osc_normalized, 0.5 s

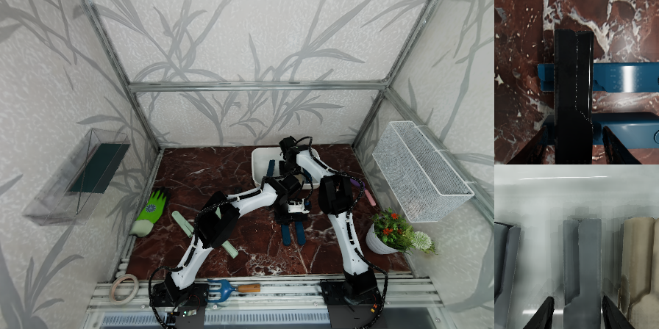R 537 -145 25, 31 1 -95, 0 -100 -1, 44. L 278 -105 45, -1 -33 -94, -100 -1 1, 53. Camera -121 61 882, 64 0 -77, -1 -100 -1

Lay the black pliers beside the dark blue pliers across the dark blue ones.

[-0.114, 0.021, 0.336, -0.004, -0.006, 0.000, -0.13, -0.014, 0.234, 0.439, -0.010, -0.007, 0.206, -0.14]
